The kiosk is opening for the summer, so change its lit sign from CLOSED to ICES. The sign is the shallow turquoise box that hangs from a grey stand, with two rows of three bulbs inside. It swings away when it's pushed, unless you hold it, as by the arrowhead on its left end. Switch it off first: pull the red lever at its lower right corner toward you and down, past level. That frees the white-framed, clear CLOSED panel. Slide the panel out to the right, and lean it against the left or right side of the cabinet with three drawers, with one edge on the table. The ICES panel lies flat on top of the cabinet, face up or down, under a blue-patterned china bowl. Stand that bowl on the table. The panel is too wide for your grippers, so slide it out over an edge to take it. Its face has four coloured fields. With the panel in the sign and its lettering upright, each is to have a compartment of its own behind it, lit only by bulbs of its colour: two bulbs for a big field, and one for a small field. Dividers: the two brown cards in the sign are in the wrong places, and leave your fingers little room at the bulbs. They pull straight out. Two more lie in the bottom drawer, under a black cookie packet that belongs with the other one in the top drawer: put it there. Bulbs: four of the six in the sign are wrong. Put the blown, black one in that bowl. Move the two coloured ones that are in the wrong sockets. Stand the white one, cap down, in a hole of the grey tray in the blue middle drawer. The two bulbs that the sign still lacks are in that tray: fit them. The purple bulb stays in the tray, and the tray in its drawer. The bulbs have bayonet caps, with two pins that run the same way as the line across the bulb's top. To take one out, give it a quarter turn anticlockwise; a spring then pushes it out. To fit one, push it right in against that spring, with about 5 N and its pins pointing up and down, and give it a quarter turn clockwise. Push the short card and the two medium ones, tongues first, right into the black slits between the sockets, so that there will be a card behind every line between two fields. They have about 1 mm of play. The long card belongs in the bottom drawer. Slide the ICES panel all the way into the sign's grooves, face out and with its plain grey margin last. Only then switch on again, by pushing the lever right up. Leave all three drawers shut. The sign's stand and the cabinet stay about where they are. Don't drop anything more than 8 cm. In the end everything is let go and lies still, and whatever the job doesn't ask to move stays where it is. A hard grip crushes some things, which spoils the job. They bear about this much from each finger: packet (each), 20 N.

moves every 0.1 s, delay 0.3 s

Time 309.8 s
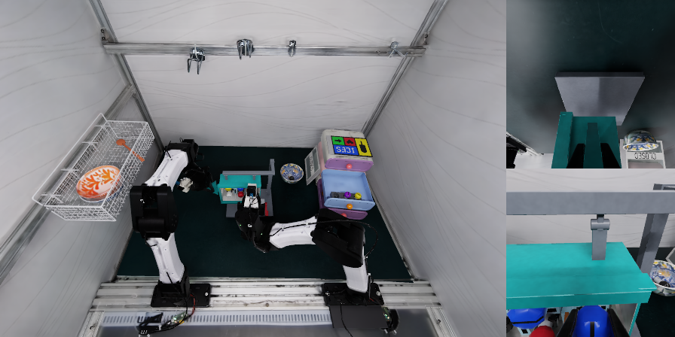C551 R506675366506508599600499494024 L465688372541591500501500600010

R501498513 L500500496
R501498512 L500500496
R501498512 L500500497
R501498512 L500500498
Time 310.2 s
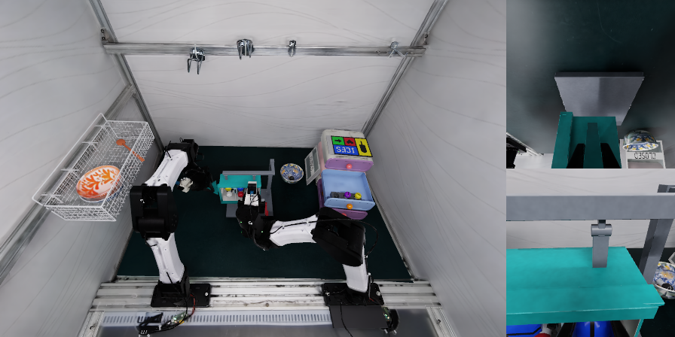C551 R506675368505509599600499495024 L465688372541591500501500600010

R500498511 L500500498
R501498511 L500500498
R501498511 L500500498
R501498511
R501498511
R501498511
R501498511
R501498511
R501498514
R501498517
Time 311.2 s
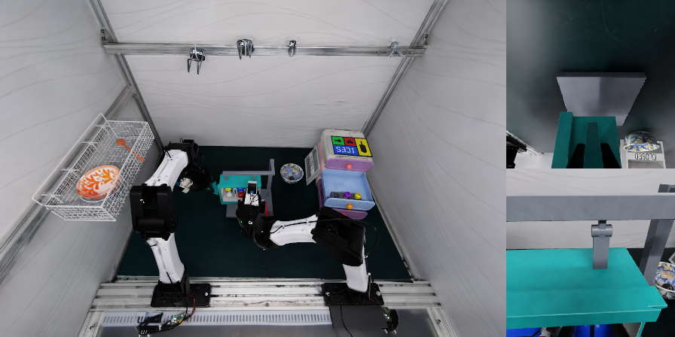C551 R506675368505509599600499495024 L465688371541591499500501600010

R500498520
R500498519
R500498517
R500498515
R500498515
R500498515
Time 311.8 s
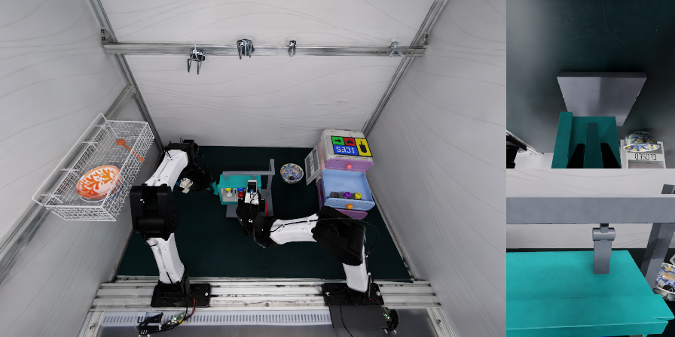C551 R506675370505509599600498495024 L465688371541591499500501600010

R500498515
R500498515
R500498515
R500498515
R500498515
R500498515
R500498515
R500498515
R500498515
R500498515500499510490
R501498515500499518490
R501498515500500526490
R501498515499499530490
R501499514499499532490
R501499514499498532490
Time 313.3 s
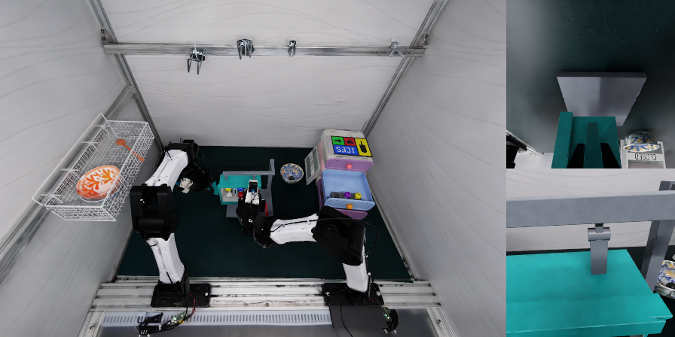C551 R506675370505509599600505495024 L465688371541591499500501600010

R501498513499498533490
R501499512499498533490
R501498513499498535490
R501498514499498536490 L500500503
